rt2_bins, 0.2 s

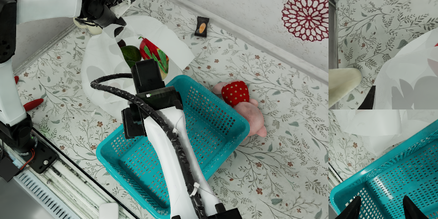R 217 28 148, 8 35 -93, 77 -62 -16, 62. L 461 354 94, 50 20 -84, -8 -96 -28, 24. Camera 7 -204 795, 38 30 -88, 62 -79 0

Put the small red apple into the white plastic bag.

0 125 103 128 129 113 120 83 121 133 159 120 117 132 188
